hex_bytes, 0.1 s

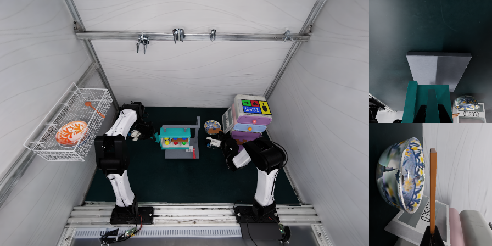R 245 777 572, -9 16 98, -1 -99 16, 3. L -167 721 487, 42 91 -1, -1 2 100, 10. Camera 865, 1 76 64, 100 -1 0

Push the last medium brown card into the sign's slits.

86F7FD7788027E18B3FFF800800800800800800FFF
